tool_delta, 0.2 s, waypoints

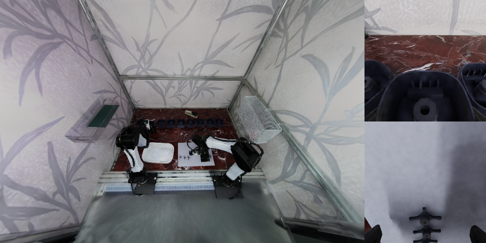R 195 836 317, 15 99 0, -4 0 100, 92. L -296 795 585, -4 30 95, 100 0 4, 84. Camera 867, 2 78 63, 100 -2 0

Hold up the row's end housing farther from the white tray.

R493509480502510505501 L494503517499501500493
